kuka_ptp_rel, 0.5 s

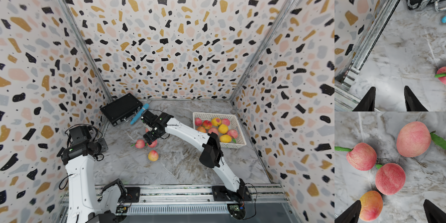R joints 57 136 133 -70 -1 14, 290 138 118, 15 25 -96, 69 -72 -8, 90. L joints 30 55 53 -59 0 0, 199 421 175, 42 24 -87, 51 -86 1, 40. Camera -57 65 790, 64 -2 -77, -1 -100 2

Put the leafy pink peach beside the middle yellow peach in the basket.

R: PTP_REL {A1 0.23, A2 1.60, A3 -10.56, A4 12.16, A5 -0.22, A6 0.16}
R: GRIP(90.4)
L: GRIP(40.1)
